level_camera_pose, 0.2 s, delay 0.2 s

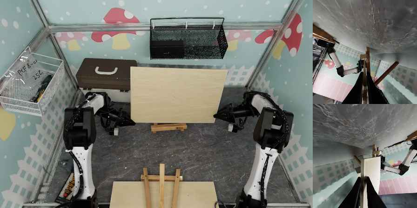R 320 778 564, -87 46 15, -33 -34 -88, 14. L -119 792 524, 87 48 -11, -8 36 93, 8. Camera 880, 0 77 64, 100 0 0
R580695391413546515467466412014 L470698381587548489492536593008

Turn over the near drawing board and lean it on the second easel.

R577695390414550513472474408009 L470702378582555483492540591003
